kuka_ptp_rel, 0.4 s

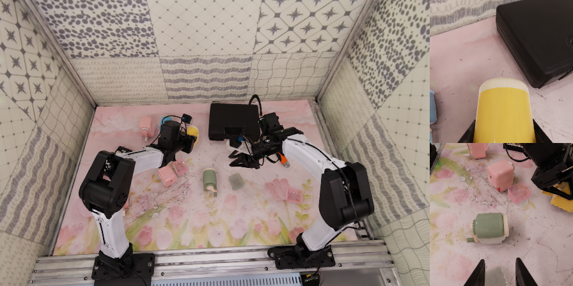R joints 16 96 68 -41 -50 -63, 307 -80 160, 0 80 -60, 100 -2 -2, 30. L joints -24 113 64 12 4 3, 474 84 82, 70 -39 -60, -48 -88 1, 47. Camera -100 9 906, 55 -3 -84, -5 -100 0

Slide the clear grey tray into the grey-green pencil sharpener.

R: GRIP(30.2)
L: PTP_REL {A1 -1.03, A2 8.80, A3 8.57, A4 -1.89, A5 -11.52, A6 -7.23}
L: GRIP(28.8)
